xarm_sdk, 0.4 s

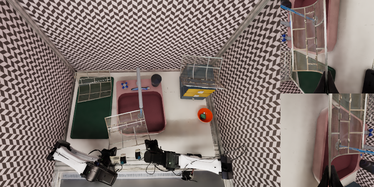R 120 -10 174, 52 44 -73, 76 15 63, 1. L 79 189 178, 60 -36 -71, -79 -13 -60, 2. Camera 89 27 1150, 35 0 -94, -1 -100 0
right.set_servo_cartesian([119.6, -10.0, 173.6, 139.1, -14.5, 113.6])
right.set_gripper_position(13)
left.set_servo_cartesian([78.9, 188.7, 178.3, -139.9, -21.0, -97.6])
left.set_gripper_position(17)

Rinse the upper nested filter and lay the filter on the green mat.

right.set_servo_cartesian([122.8, -8.2, 175.6, 138.2, -14.3, 113.2])
right.set_gripper_position(0)
left.set_servo_cartesian([82.1, 189.2, 183.5, -138.6, -22.1, -97.6])
left.set_gripper_position(0)
